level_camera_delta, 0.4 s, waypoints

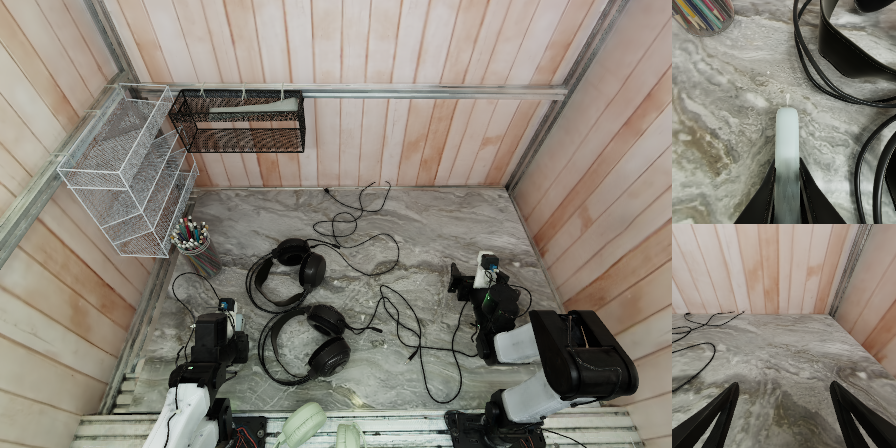R 367 791 477, 6 21 98, 100 -3 -5, 94. L -251 868 316, 0 79 61, 100 -1 1, 20. Camera 889, 0 79 62, 100 0 0

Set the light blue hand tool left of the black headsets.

R500500500 L498500499499501500518
